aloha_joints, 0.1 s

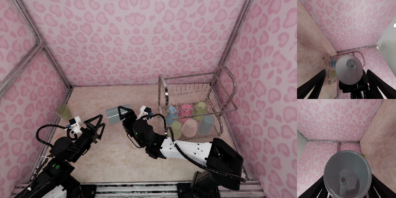R joints 61 83 49 31 24 87, 286 56 280, 80 59 -5, -1 -8 -100, 72. L joints -32 30 19 15 -1 -79, 245 150 271, 85 -52 4, -13 -14 98, 93. Camera -132 -77 875, 64 1 -76, -1 -100 -2
[-0.565, 0.532, 0.326, 0.266, -0.022, -1.372, 0.99, 1.058, 1.448, 0.860, 0.539, 0.421, 1.527, 0.77]

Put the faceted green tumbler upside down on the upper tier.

[-0.513, 0.600, 0.364, 0.143, -0.054, -1.303, 1.00, 1.056, 1.385, 0.991, 0.346, 0.441, 1.421, 0.34]
